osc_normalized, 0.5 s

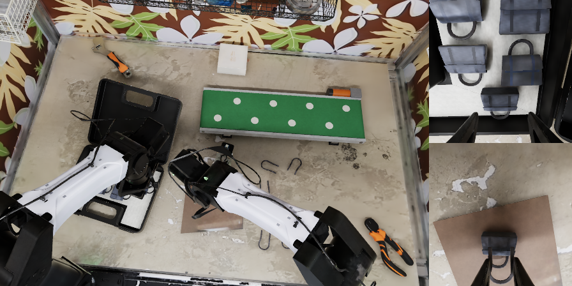R 260 -2 52, 24 -5 -97, -23 -97 -1, 26. L 263 196 54, 2 9 -100, 97 -25 0, 55. Camera 62 -3 875, 37 2 -93, 8 -100 1

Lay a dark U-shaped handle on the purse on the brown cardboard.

[0.001, -0.003, 0.001, 0.000, -0.007, -0.002, 0.67, -0.004, 0.002, 0.000, 0.000, 0.003, 0.005, -0.14]
